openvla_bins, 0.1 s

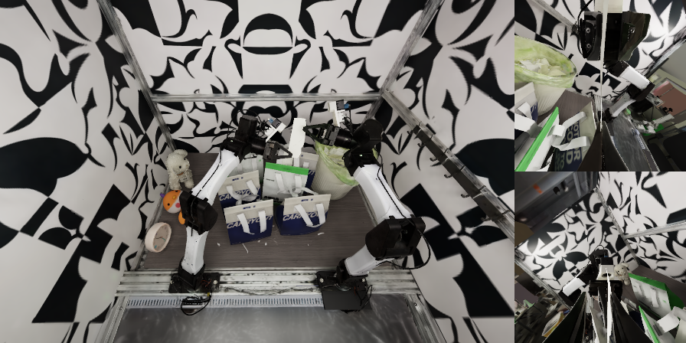R 173 -147 631, -96 -27 5, 13 -27 95, 32. L 117 -62 679, 96 28 -8, -16 26 -95, 0. Camera 893, 1 -63 -78

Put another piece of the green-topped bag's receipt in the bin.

125 128 129 127 127 128 86 128 128 128 128 128 128 0
